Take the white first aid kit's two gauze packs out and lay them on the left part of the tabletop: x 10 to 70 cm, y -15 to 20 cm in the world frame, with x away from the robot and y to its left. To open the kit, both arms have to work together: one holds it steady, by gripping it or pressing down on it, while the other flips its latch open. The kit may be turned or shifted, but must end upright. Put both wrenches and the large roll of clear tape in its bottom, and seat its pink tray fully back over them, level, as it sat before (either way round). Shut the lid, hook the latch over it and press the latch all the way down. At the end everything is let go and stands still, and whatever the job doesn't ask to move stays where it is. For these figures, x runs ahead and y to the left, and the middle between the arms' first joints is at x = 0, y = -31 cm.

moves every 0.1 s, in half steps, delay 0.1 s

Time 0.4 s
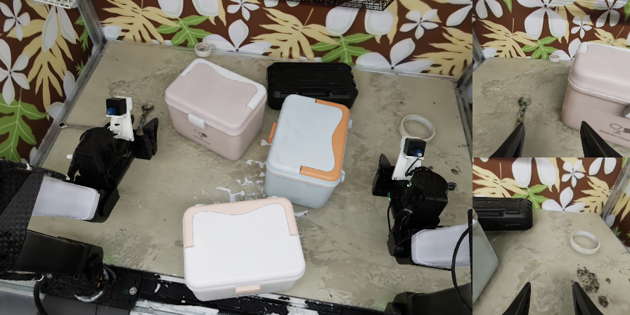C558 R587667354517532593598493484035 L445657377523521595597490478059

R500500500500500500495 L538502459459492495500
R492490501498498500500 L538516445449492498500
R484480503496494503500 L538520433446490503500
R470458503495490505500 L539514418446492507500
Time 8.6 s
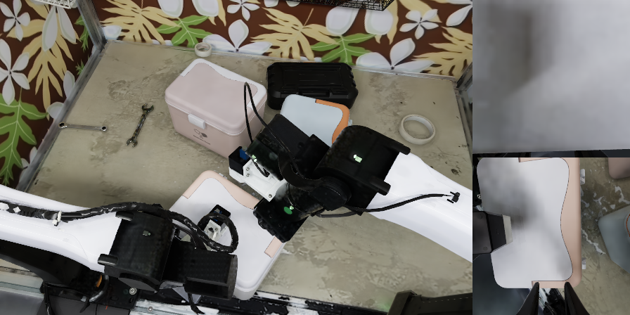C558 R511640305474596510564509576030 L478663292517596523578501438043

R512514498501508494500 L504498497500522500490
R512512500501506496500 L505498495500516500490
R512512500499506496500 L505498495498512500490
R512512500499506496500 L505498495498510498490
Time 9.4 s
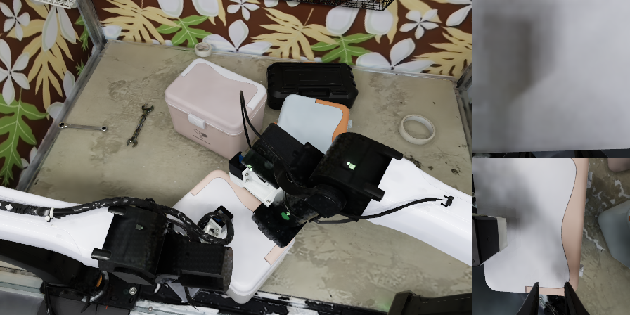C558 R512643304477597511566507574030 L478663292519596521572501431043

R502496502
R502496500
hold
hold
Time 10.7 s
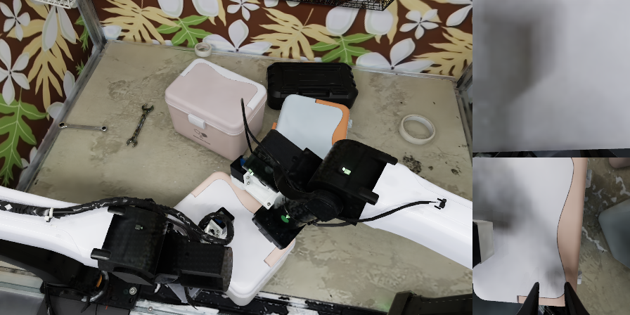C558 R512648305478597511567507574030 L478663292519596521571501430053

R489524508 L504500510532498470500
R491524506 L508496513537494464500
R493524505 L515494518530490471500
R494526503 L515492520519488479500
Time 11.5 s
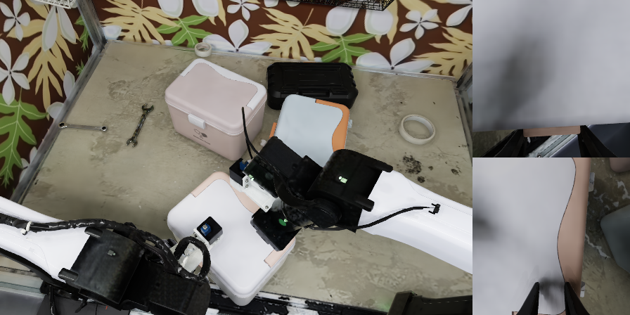C558 R511650306474595514567507574030 L478663292535587536570501428053

R502526498495498493500 L503498508503494495500
R502526498495498493500 L501498506
R502526498495498493500
R502526498495498493500
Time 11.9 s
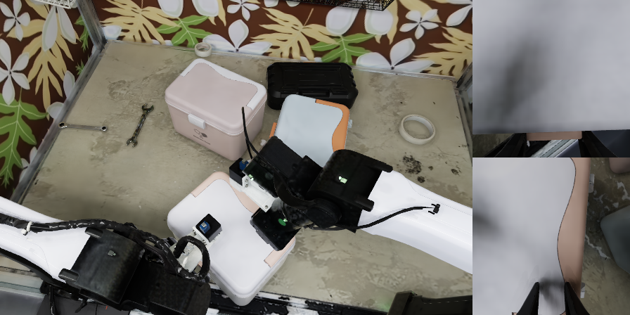C558 R510650306474595514567507574030 L478662293536585538571501430053

R504526497495498493500
R503526495495498493500
R503526495494498491500
R503526495494498491500
R503526495494498491500
R506526497494498491500 L502502498500502502477
R506524497494498491500 L502502498500502502477
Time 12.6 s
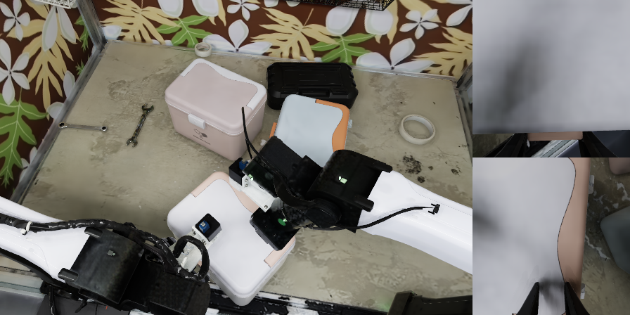C558 R510650306473595515567507574030 L478662293536585538571500430043

R505526495494498491500 L502502498500502502488
R505526495492498491500 L500502498501500504489
R505524495492498491500 L499500496485500519489
R505524495492498491500 L497500494469500534489
R505524495494498491500 L494498487457502544490
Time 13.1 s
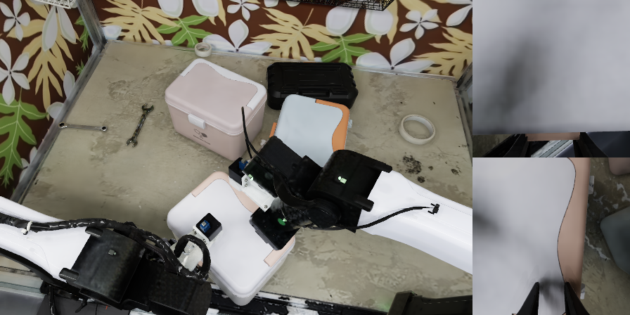C558 R510650307473595515567507574030 L479662293531589533572500431043

R507526495492498491500 L487498484453506548490
R507524491492498491500 L483494483458508541490
R507524491492498491500 L483492483465508536490
R507524491492498491500 L483490485480506524490
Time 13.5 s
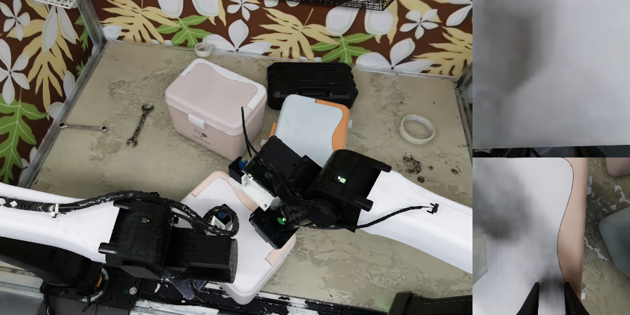C558 R510650307474595516567506574030 L478661292513598514573500431043

R507524491492498491500 L487488484488506512490
R507524491492498491500 L490488488509506494490
R507524491492498491500 L492488491523506480490
R507524491492498491500 L493490495540504463490
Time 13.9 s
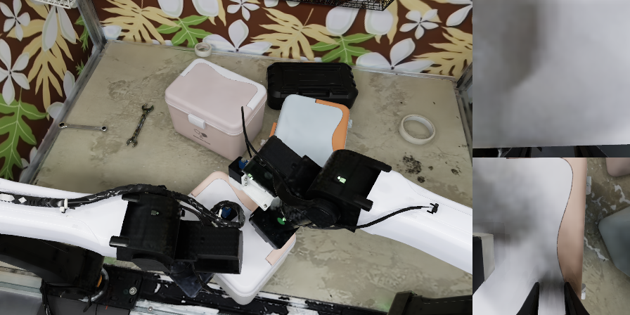C558 R510650307473595516567506574030 L477660291514598515573500432043

R507524491492498491500 L496492499551504453490
R509524490492498491500 L500498500556504448490
R509524490492498491500 L502498502558502446490
R511524490492498489500 L504500501556500446490
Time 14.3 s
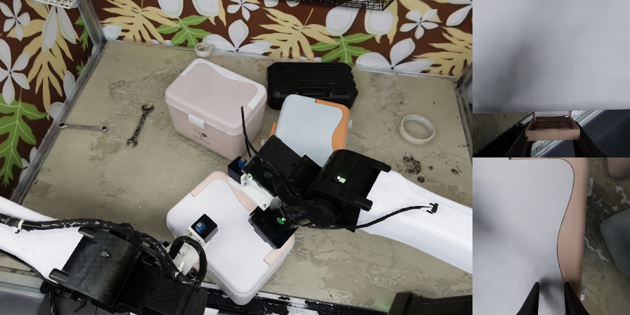C558 R509650307473595516567507574030 L476660291541581543572500431043

R511524490492498489500 L506500501556500448490
R511524490492498489500 L506500501554500448490
R511524490492498489500 L506500499554500448490
R512524490492498489500 L506496499536500462490
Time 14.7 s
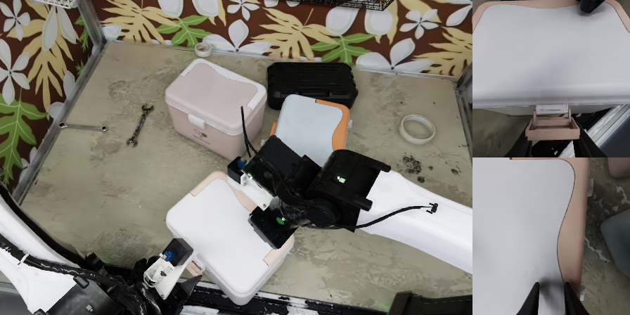C558 R509650307472595515567507574030 L477660292559551562572501431043

R512524490492498489500 L504494497519500479490
R512524490492498489500 L502492498507502493490
R512526490492500489500 L502492498506502497490
R512524490492500489500 L502492498506502497490
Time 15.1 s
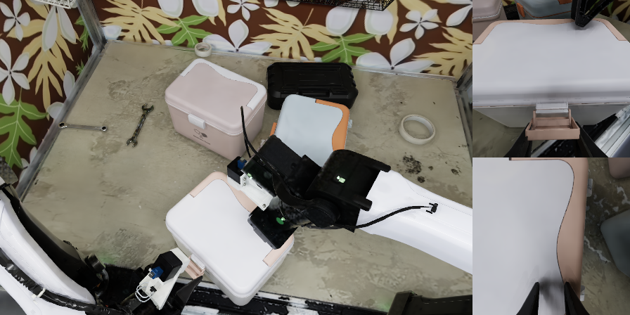C558 R509650307472595515566508574030 L477661292562542566573501431043

R512526490492500489500 L502492498
R512526490492498489500 L502494498
R512524490492498489500 L502494500
R512524490492500489500 L502494500
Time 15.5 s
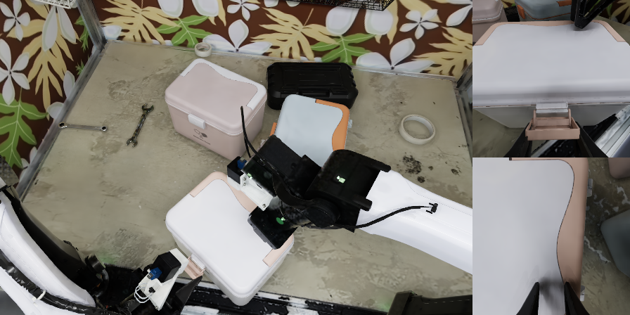C558 R509650307472595515566508574030 L477660292563541566572501431043

R512526490492500489500 L502496500
R512524490492500489500 L502496500
R512524490492498489500 L502496500
R512526490492498489500 L502496500
R512526490492500489500 L502496500
R512526490492500489500 L502496500
R512526490492500489500 L502496500
R512524490492498489500 L502496500
R512524490492498489500 L502496500502502500515
R512524490492500489500 L502496500502502500515
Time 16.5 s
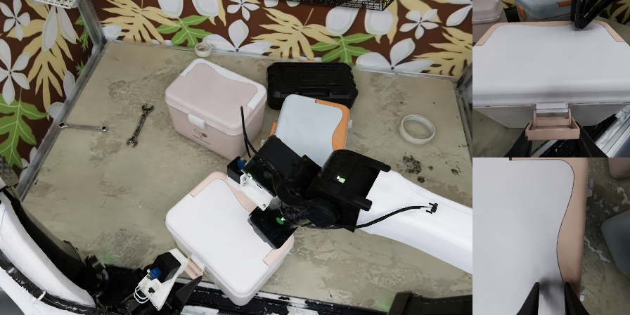C558 R509650307472595515566508574030 L477660292563540566572501431045

R512524490492500489500 L502498500500500500511
R512524490492500489500 L498506500494498503500
R512524490492498489500 L496510501493496505500
R512524490492498489500 L494510501493496505500
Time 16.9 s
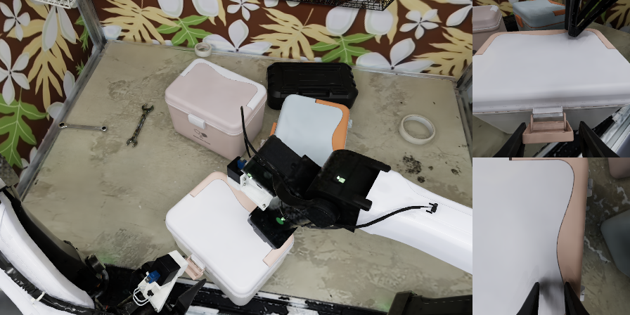C558 R509650307472595515566508574030 L478658291566537566571501429056

R512524490492498489500 L494510501495496505500
R512526490492500489500 L494512499495498505500
R512502490492500489500 L494508501491498510500
R512478490492498489500 L496502503488498512500
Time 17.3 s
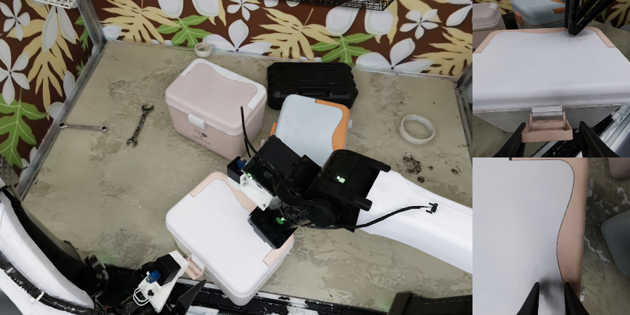C558 R509650307472595515566508574030 L477659291565539566571501430056

R512448486504492489500 L499492504479498520500
R511416480519484491500 L501488506474500527500
R507408470554466495500 L501488504471502533500
R504412461583448496500 L498492502472506537500
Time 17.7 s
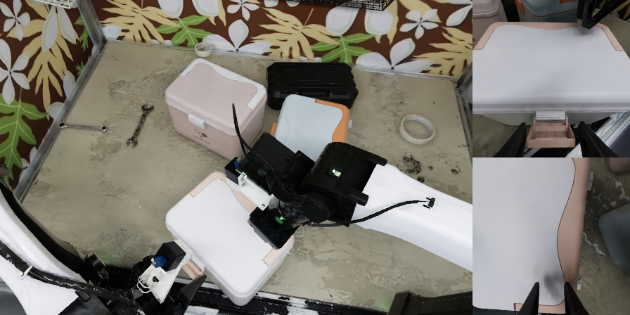C558 R510645304479596517562500579030 L478656292559552561574496432056

R511434456603442499500 L498494498472508541500
R513450467614444501500 L496496499471510543500
R507460481621452506500 L495496497470512541500
R500456486624458512500 L493496495468512540500
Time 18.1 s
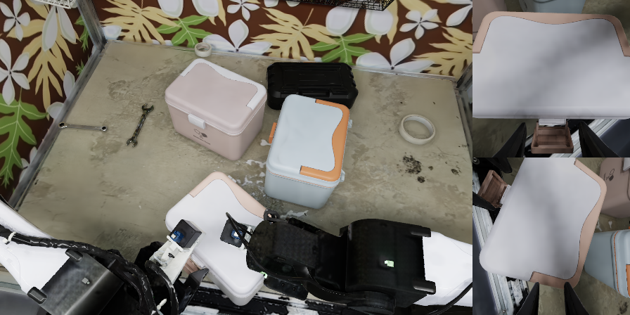C558 R513645292470581550527457586030 L478653294548570552575498434056

R501452484623468522500 L492494491466512540500
R505446479619476533500 L494492491466512538500
R509442480600488538500 L494496489469512534500
R512438484580498543500 L494502489474512529500
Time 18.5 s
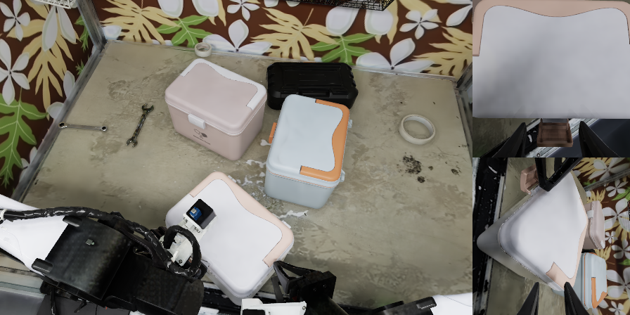C558 R515649285450544574506416554030 L479650295536585539574499433056

R505430495549506540500 L494506487483510521500
R505434503526510536500 L496508488490508514500
R501436506511512531500 L498506490493506507500
R501450504504508524500 L501504494496504503500
